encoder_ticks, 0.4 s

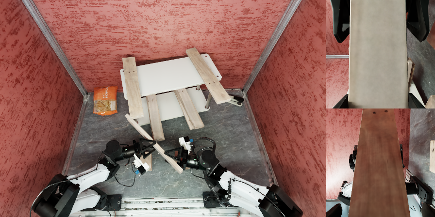R joints 42 57 11 45 -34 92, 161 -32 214, 23 97 -3, -3 -2 -100, 92. L joints -31 73 18 53 45 90, 215 33 215, 23 -97 -2, -2 2 -100, 63. Camera -99 -18 1005, 56 0 -83, -3 -100 -2
2527,2693,2172,2558,1656,3092,92,1695,2883,2257,2652,2559,3073,63

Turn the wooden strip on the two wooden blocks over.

2528,2683,2178,2543,1664,3088,47,1694,2880,2256,2653,2557,3072,47
